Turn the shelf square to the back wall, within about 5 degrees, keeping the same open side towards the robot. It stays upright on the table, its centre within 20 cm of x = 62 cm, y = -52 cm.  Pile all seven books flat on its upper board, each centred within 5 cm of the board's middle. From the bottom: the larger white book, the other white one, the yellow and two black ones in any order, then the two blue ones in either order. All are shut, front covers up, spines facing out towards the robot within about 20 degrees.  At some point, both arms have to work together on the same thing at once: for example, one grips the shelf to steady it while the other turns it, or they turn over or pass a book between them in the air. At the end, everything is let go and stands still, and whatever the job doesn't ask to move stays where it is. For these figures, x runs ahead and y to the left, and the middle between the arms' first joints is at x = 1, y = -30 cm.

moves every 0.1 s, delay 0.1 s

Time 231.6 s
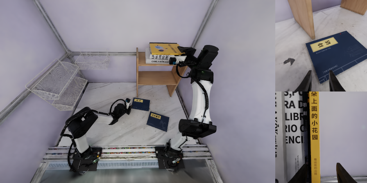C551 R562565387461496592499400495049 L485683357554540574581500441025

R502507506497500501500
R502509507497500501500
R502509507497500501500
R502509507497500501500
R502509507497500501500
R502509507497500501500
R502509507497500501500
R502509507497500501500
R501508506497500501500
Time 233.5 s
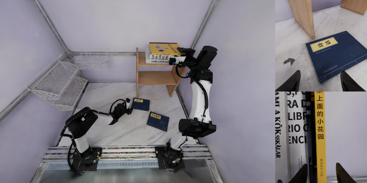C551 R562569387461499592502400500047 L485683357554540574581500441075

R493462438512496513500 L500500500500500500515
R494440432520497523500
R493434437525492544500
R494435445528487560500
R501455461526485572500
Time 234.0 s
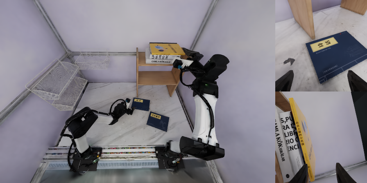C551 R559557367461477589529405488047 L485683357554540574581500441090

R509470471524485578500
R514485481521487578500
R520491484520490577500
R513498491516492569500
R504507499512492562500
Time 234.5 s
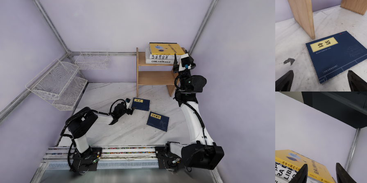C551 R555555363488438578593466487047 L485683357554540574581500441090

R492514514504493539500
R484521527498494520500
R488518541495497504500
R491510548496498496500
R495501545498500495500
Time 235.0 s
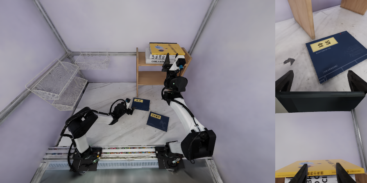C551 R548560372504436577600503497047 L485683357554540574581500441090

R496500539499500496500
R500501535499501497500
R501503535498501497500
R501506537497501497500
R501509539497501498500
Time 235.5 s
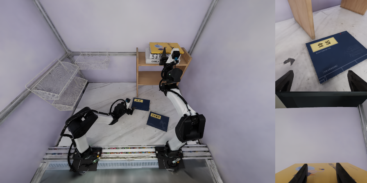C551 R547558387502436576600501498047 L485683357554540574581500441090

R501510534497502498500
R502510529497502498500
R503509514498502498500
R504508503499503499500
R504515481498502499500
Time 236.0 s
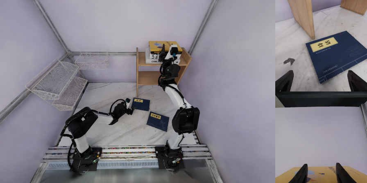C551 R546557394503434575600501497047 L485683357554540574581500441090

R504521463497502499500
R499544459484498501500
R494554461476493503500
R484591475457487508500
R474627490441483513500
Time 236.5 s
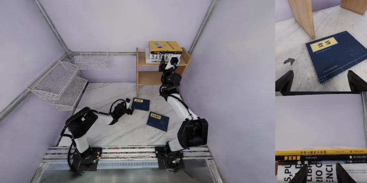C551 R546572383500449586600502501047 L485683357554540574581500441090

R472649489432484516500
R472660481428486516500
R477653459430490516500 L500499500
R482638441435493515500 L500498501500500499500
R485622438437497516500 L502499500501499498500
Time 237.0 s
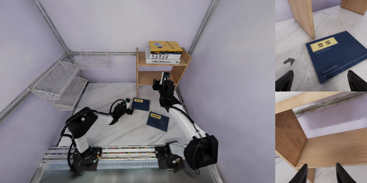C551 R537621374487523597596526507047 L485683357554540574581500441090

R486611442437500516500 L503501500
R488602453434505516500 L504505499
R488593461431508516500 L506510498
R490576468435512514500 L506515496500499498500
R492564468440515512500 L506516496
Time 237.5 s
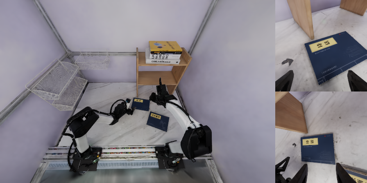C551 R532659360479582553589538476047 L486684357555539574581499441090

R496552485456513509500 L504516496499499499500
R496545502471511507500 L503517496
R498542515489505504500 L502516495499499501500
R499540522502500502500 L502516495
R502537507501498500500 L500512495499499501500
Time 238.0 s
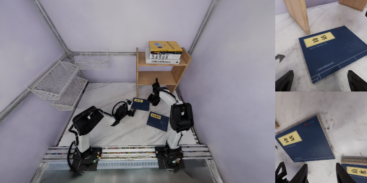C551 R530679362477596518581529449047 L488690355556540573580498440090

R504538491496498499500 L499509497
R505530486493498499500 L498506498
R504520488494498499500 L498505499
R503512492497498500500 L498506499
R503510493497498500500 L498506498
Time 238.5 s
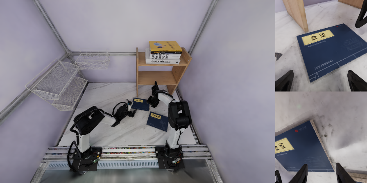C551 R530688363477596518581529448047 L488691355556541572580498440090

R503510492497498500500 L498505498
R503510491496498500500 L499503499
R503509492497498500500
R501506494497498500500
R500504496
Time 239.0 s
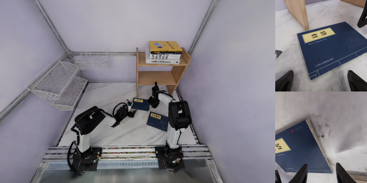C551 R531690361477596516581528449047 L488693354554541573581498441090

R500502497
R500500498
hold
hold
hold
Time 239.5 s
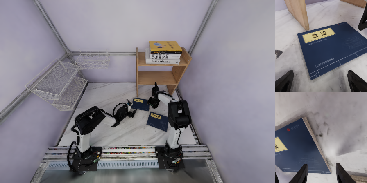C551 R531690360477596514582527449047 L488693354554541573581498441090

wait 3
R500499502
R500500502 L501501500
R499501502 L501502500
R498504503 L503505500500501501500
R497507504 L504506500
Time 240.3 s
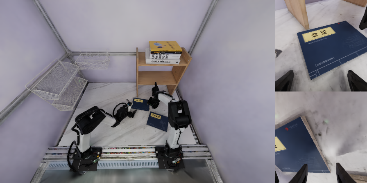C551 R531690360477596514582527449047 L488694354554542573581498441090

R496510504 L505506500
R495511505501500499500 L506504501
R495509505 L506503501
R496508504 L504505501
R497505503 L503505500
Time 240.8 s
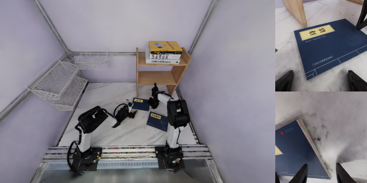C551 R531694361477596513582526449047 L489696354555541573580498441090

R497503503 L501505500
R497502502 L501505499
R497502501 L501505499
R497502501 L501505499
R497502501 L501505499
R498502501 L500505499
R499502500 L500505499
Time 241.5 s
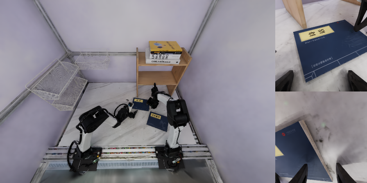C551 R530694362477596514582527449047 L490696354555540574581499441090

R501503499 L499505499
R501502499 L499504499
R500502498 L499504498
R500501498 L499504498
L499504498
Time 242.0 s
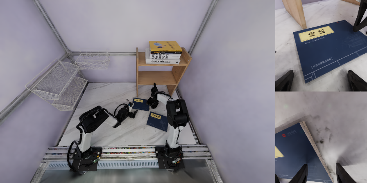C551 R530694362478596515582527449047 L490696354555540574580499441090

L499504498
L499504498
L499504498
L499503498
R498499500 L500501498
R496498500 L502500498
R492498501 L504500497
R490498502 L506499496
R489497504501500502500 L509499495498501500500
R489495506501500503500 L511498494498503499500
R488494507502499504500 L511497493498504498500
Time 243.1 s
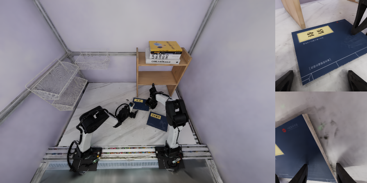C551 R527695361478597514582526449047 L492696354554541573581500441090

R487493508502499506500 L510497492498505497500
R488492508502499506500 L510496492499505497500
R489492508502499505500 L510496492499505497500
R491493508502499505500 L510496492499505497500
R492493508503499504500 L509496493499504497500
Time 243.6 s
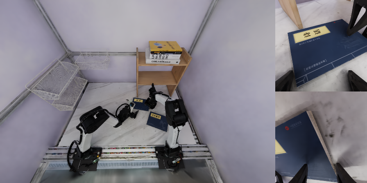C551 R525695361476596513582528450047 L493696354554542573580500440090

R492493508503499504500 L509496493499504497500
R492493508502499504500 L509496493499504497500
R492493508502499504500 L509496493499504497500
R492493508503499504500 L509496493499504497500
R492493507503499504500 L508497493499504497500
R492493506503499504500 L508497494499504497500
R492493506503499504500 L508497494499504498500
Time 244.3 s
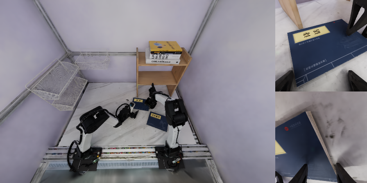C551 R525695362476596513582527449047 L493696354555542573580499440090

R492493506503499504500 L508497494499504498500
R492494505503499504500 L507497494499504498500
R493495504502499504500 L507497494499504498500
R493495503502499503500 L507498494500504499500
R493496501501499503500 L507498495500504499500
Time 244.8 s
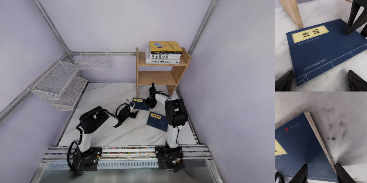C551 R525694363476596515581529449047 L493696354554542573581498441090

R493496500501499503500 L507498495500504499500
R493496500501499503500 L507498495500504499500
R493496500501499503500 L507498495500504499500
R493496500501499503500 L507498495500504499500
R493496500501499503500 L507498495500504499500
R493496500501499503500 L507498495500504499500
R493496500501499503500 L507498495500504499500
R493496500500499503500 L507498495500504499500
R493497500500499503500 L507498495500504499500
R492496500500499503500 L508498495500504499500
R492497499 L508498495500504499500
R490498499 L509499494500504499500
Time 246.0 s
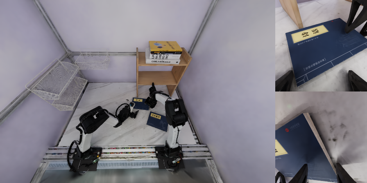C551 R525694363475596516581529450047 L493696354554542573581498441090

R488498499 L511499494500504499500
R488498499 L511499494500504499500
R488498498500499503500 L512499494500504499500
R489499497499499503500 L512499494500505499500
R489499495498499503500 L512498494500505499500
R489498495498499502500 L512498494500505499500
R489497494498499502500 L512498494500505499500
R489495494497499502500 L512499493500505499500
R489493493497499502500 L512499494500505499500
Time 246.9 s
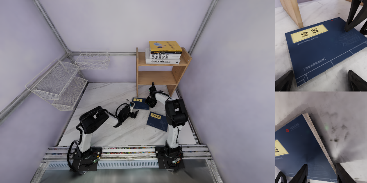C551 R525693364475596516581529450047 L492696354554542573581498441090

R489491492497499502500 L512499494500505499500
R489491491497499502500 L512499494500505499500
R489490490497499502500 L512499493500505499500
R489487490497499502500 L512498494500505499500
R488485491497499502500 L512499493500505499500
